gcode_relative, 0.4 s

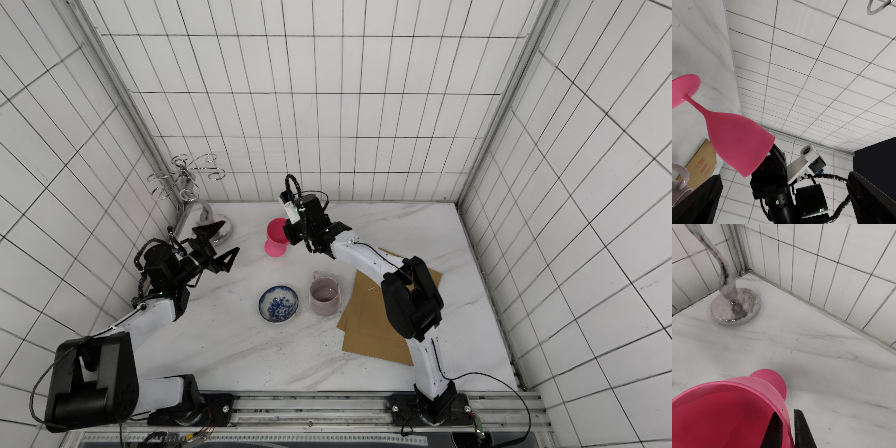R 462 81 202, 62 57 -53, 67 -74 -2, 8. L 383 242 234, 82 -57 -8, 24 21 95, 93. Camera -126 -59 899, 64 0 -77, 0 -100 0

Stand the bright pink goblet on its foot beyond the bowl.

T1 G91 G1 X-5.7 Y2.4 Z-9.4 A-10.2 B11.1 C-0.7 S0.0
T2 G91 G1 X0.0 Y-0.3 Z0.3
